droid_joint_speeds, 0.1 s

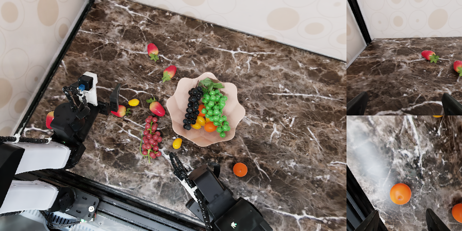R joints 57 81 52 -48 0 -11, 154 -75 85, 12 19 -98, 92 -38 4, 62. L joints 1 93 11 68 -4 3, 363 317 106, 97 7 -23, 6 -100 -7, 94. Camera 156 14 748, 27 9 -96, 33 -94 0

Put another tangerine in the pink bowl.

[0.00, 0.01, 0.00, 0.00, 0.01, -0.01, 0.34, 0.00, 0.00, 0.00, 0.00, 0.00, 0.00, 0.00]
